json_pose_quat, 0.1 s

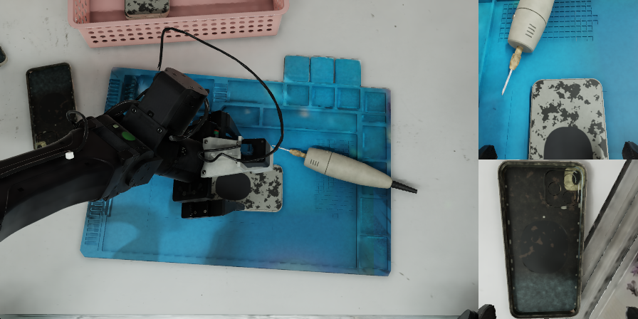R 388 -517 59, 22 3 -97, 41 -91 7, 86. L 247 -4 54, 3 -66 -75, -100 4 -8, 86. Camera -5 -6 859, 32 0 -95, 0 -100 0
{"right": {"position": [0.388, -0.517, 0.059], "rotation": [0.012, 0.970, 0.213, 0.113], "gripper": 0.086}, "left": {"position": [0.247, -0.004, 0.054], "rotation": [0.225, 0.638, -0.685, 0.268], "gripper": 0.086}}

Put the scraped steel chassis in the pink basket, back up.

{"right": {"position": [0.384, -0.514, 0.044], "rotation": [0.002, 0.972, 0.212, 0.103], "gripper": 0.087}, "left": {"position": [0.245, -0.001, 0.023], "rotation": [0.229, 0.652, -0.685, 0.232], "gripper": 0.087}}
